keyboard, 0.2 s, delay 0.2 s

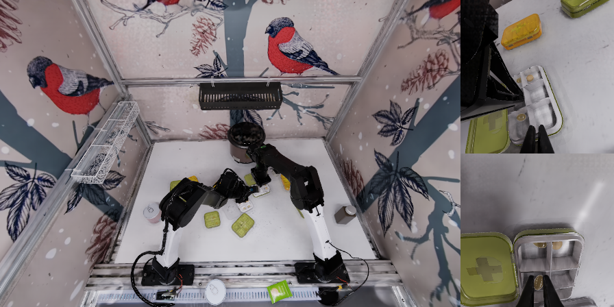R 143 855 511, 3 100 -7, 36 -7 -93, 8. L 101 858 473, 80 51 32, 9 42 -90, 2. Camera 887, -1 76 65, 100 1 0

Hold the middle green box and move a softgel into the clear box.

R> d3 f23 s5 k3 l2 x6 L> d1 x1
